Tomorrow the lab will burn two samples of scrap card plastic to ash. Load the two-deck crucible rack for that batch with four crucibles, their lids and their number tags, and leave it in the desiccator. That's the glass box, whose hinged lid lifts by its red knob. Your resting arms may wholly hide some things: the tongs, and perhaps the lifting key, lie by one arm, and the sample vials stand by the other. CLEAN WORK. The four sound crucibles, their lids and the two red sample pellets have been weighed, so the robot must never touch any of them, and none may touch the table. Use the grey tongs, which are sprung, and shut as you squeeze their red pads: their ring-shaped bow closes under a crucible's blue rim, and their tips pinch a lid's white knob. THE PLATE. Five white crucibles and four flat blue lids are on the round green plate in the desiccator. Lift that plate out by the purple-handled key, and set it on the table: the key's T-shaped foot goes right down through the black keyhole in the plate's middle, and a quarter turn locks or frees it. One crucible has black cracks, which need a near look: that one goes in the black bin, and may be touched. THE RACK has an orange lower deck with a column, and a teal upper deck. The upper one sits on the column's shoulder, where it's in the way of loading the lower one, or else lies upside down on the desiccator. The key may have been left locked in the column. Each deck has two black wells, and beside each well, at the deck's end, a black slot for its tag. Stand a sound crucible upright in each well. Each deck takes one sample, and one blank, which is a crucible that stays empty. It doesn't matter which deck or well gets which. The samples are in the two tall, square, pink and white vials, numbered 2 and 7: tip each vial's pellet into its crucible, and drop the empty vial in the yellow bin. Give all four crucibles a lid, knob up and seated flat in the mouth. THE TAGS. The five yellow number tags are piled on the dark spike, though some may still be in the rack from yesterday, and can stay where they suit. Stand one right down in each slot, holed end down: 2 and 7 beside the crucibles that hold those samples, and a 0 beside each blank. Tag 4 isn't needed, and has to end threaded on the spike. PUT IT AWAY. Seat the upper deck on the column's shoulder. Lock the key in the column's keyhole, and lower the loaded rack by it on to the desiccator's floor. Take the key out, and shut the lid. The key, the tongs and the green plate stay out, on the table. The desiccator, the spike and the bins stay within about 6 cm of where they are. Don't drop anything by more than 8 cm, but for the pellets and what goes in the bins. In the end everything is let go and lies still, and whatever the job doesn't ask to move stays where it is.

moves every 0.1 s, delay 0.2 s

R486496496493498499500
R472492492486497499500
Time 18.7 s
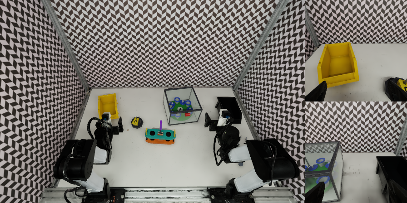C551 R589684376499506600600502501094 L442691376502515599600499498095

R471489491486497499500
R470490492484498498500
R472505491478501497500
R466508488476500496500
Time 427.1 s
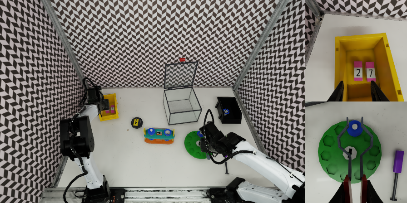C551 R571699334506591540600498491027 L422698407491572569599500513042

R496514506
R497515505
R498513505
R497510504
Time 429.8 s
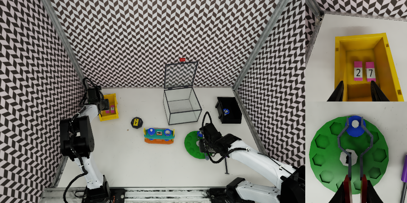C551 R572707336503593538600499493027 L422698407491572569599500513042

R499507501
R499506501
R499503501
R498501502
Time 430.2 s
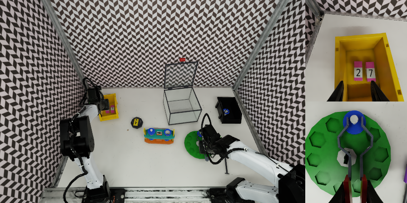C551 R572710336504593537600499493027 L422698407491572569599500513042

R498500501
hold
hold
hold
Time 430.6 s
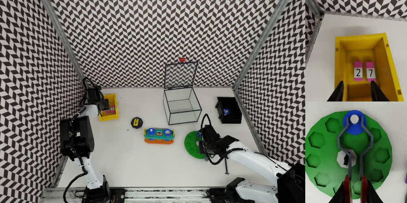C551 R572711336504593537600499493027 L422698407491572569599500513042

R500500500500501500492
R500500500500501500492
R500500500500501500495
hold
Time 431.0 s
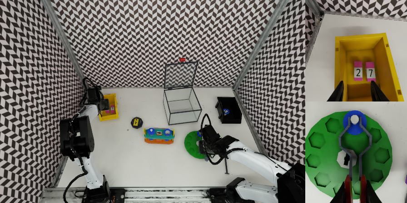C551 R572711336504593537600499493023 L422698407491572569599500513042

hold
hold
R501489500
R501478500
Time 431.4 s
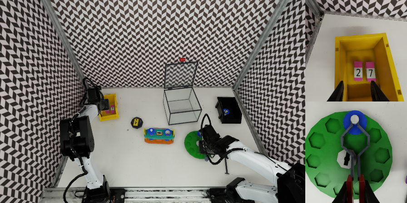C551 R572711336504593537600499493021 L422698407491572569599500513042

R498455500
R495435501
R488424499
R484425493
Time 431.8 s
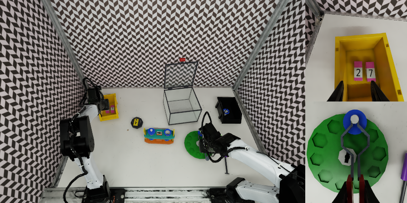C551 R571705337504593537600499492021 L422698407491572569599500513042

R477436486497500497500
R471445484495501496500
R469463483495502495500
R470474485496504495500
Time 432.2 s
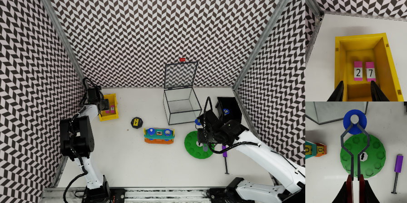C551 R561680338499591541600503495021 L422698407491572569599500513042

R472481486498505495500
R483486491499505496500
R480489494501504498500
R476493494501504498500
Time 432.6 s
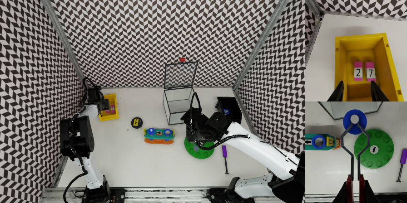C551 R548672335501593537600500496021 L422698407491572569599500513042

R465493494502502498500
R473495496502502499500
R475500497502503499500
R474503498503503499500
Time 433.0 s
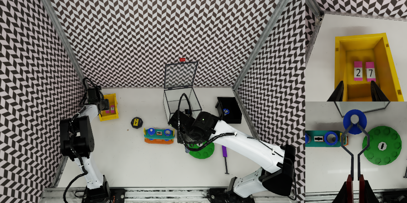C551 R538672333503593536600499495021 L422698407491572569599500513042

R466505497503502499500
R472505498503501499500
R479507500503502500500
R486506502504502501500
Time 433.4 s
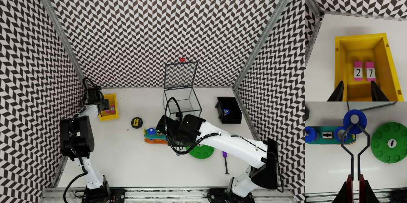C551 R528676331505594535600497494021 L422698407491572569599500513042

R487507502504501501500
R488508502503500500500
R491510501
R494510501
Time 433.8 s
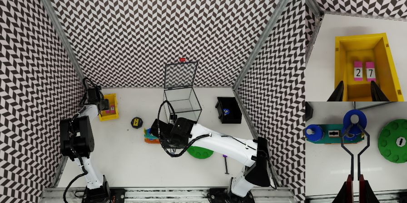C551 R523679331503593536600499493021 L422698407491572569599500513042

R496509500
R497508499
R497508499
R497509499502500498500
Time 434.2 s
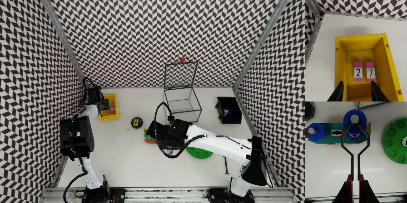C551 R520681331503593536600500492021 L422698407491572569599500513042

R498507500502500498500
R500504500502500497500
R501502501502500497500
R502501500502499497500
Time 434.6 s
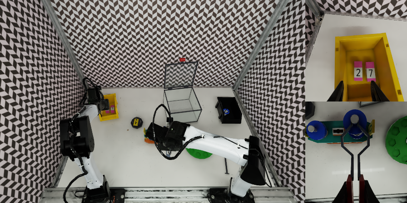C551 R519684330503593536600500492021 L422698407491572569599500513042

R502500500502499497500
R502499500502499497500
R502500500
R502500501
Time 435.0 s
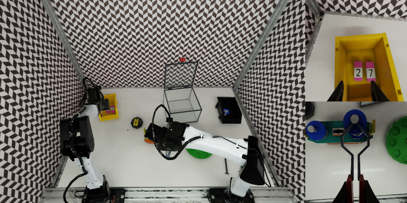C551 R519684330503593537600500492021 L422698407491572569599500513042

R502499501
hold
hold
hold
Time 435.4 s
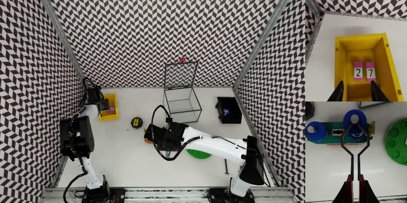C551 R519684331504592538600499492021 L422698407491572569599500513042

hold
hold
hold
hold
